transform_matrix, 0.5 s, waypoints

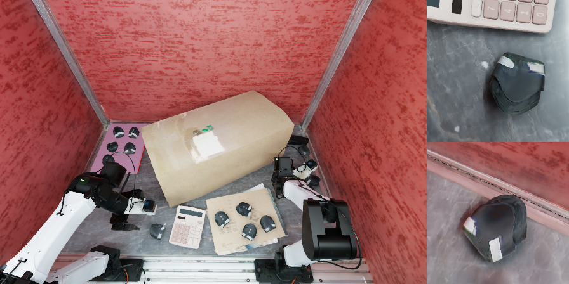R 320 -433 94, 38 -75 -55, -89 -46 1, 89. L 145 206 147, 1 -40 -92, -100 9 -4, 81. Camera -122 -45 878, 64 -1 -77, 0 -100 1
right matrix: 0.264 -0.886 0.381 0.320 -0.478 -0.464 -0.746 -0.433 0.838 0.015 -0.546 0.094; gripper: 0.089
left matrix: -0.096 -0.995 0.007 0.145 -0.911 0.085 -0.403 0.206 0.400 -0.045 -0.915 0.147; gripper: 0.081

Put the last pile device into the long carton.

right gripper: 0.090
left matrix: -0.089 -0.995 -0.046 0.137 -0.918 0.099 -0.383 0.208 0.386 0.008 -0.923 0.143; gripper: 0.082
